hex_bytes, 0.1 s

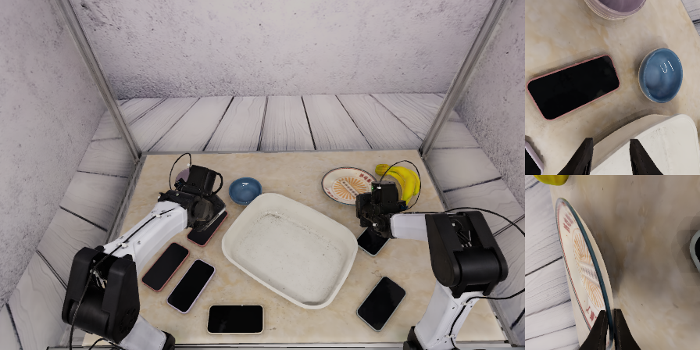R 301 833 602, -9 66 74, 7 75 -66, 4. L -167 752 522, 8 85 52, 72 -41 56, 33. Camera 885, -2 75 66, 100 2 0

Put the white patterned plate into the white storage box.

800800800800800800FFF800800800800800800A31
